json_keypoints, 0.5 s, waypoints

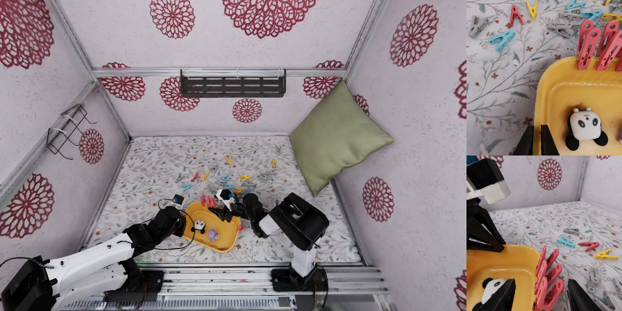R 268 19 102, 36 92 -17, 93 -36 -1, 54. L 220 152 70, 65 -23 -72, -34 -94 0, 7. Camera -127 -61 883, 64 0 -77, -1 -100 0
{"right": {"points": [225.0, -91.6, 122.9, 233.3, 32.0, 102.4, 302.1, 5.2, 101.8]}, "left": {"points": [142.1, 180.5, 156.1, 215.7, 139.8, 69.6, 224.8, 164.9, 69.6]}}

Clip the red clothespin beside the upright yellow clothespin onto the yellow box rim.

{"right": {"points": [221.3, -99.8, 145.7, 229.3, 23.9, 124.2, 299.3, -3.8, 122.7]}, "left": {"points": [142.0, 180.6, 156.1, 216.4, 142.0, 69.5, 224.0, 162.8, 69.6]}}
